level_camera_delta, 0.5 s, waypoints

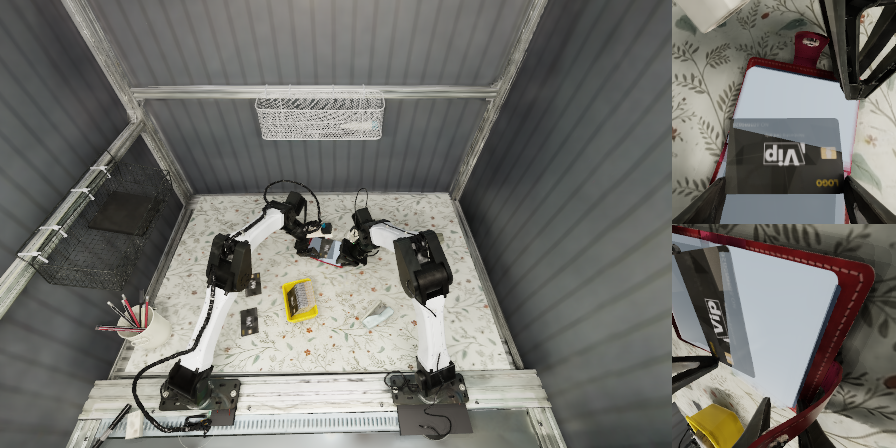R 13 865 524, -54 84 4, 83 54 -13, 16. L -66 860 589, 62 79 -4, -13 5 -99, 84. Camera 886, 0 78 63, 100 1 0

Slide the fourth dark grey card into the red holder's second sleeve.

R500506502502498498501 L502503491496502500494
